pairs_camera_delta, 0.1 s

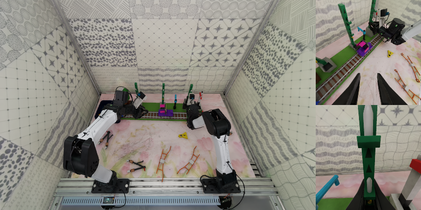R 241 -57 1042, 4 -79 61, 100 3 -3, 16. L -81 33 828, 68 5 73, 60 52 -60, 38. Camera 878, 0 -64 -76

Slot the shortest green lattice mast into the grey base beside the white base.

R: position x=+0 y=-2 z=-2 rotation rx=-0.2 ry=-0.1 rz=+0.0 grip=+22 | L: position x=-34 y=+24 z=-1 rotation rx=-6.1 ry=-6.6 rz=-2.7 grip=-1
